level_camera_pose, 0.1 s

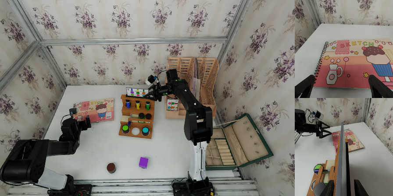R -11 658 583, -92 39 8, 12 7 99, 30. L -416 780 503, -20 35 92, 98 6 19, 89. Camera 873, 0 76 65, 100 0 0
R497664396408539508512507599030 L396695376480535592598506519089

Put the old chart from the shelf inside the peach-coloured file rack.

R498660395409539512514502599030
